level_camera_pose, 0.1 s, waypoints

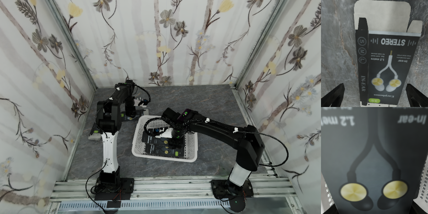R 53 758 353, -19 98 3, 11 -1 99, 71. L -210 841 621, 2 100 6, 17 6 -98, 94. Camera 883, -1 79 61, 100 2 0
R513689338481598503511499599071 L448710405502600506517506402094

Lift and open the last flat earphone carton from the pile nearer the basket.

R515690337485599502511500599061 L448714404499600500514500401095
